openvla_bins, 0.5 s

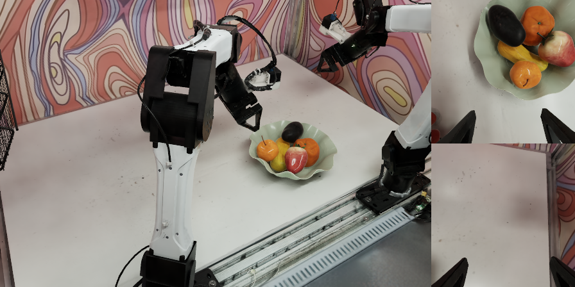R 348 -244 1060, -32 22 92, 79 -46 39, 94. L 80 -64 872, 41 58 71, 37 60 -70, 73. Camera 659, 1 -77 -64

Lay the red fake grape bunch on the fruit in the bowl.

128 128 128 128 128 128 254 88 113 144 134 119 117 181
